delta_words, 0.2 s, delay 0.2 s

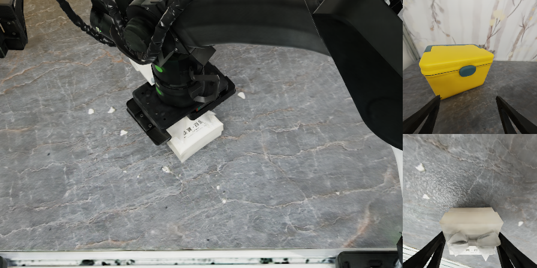R -40 655 328, 0 100 0, 79 0 61, 78. L -307 568 480, 12 18 98, 99 -8 -11, 95. Camera 692, -2 91 42, 100 2 0

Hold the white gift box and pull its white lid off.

R right 1 down 2 tipaway 0 close 9 L right 62 down 9 near 13 tipnear 1 cw 17 tipleft 3
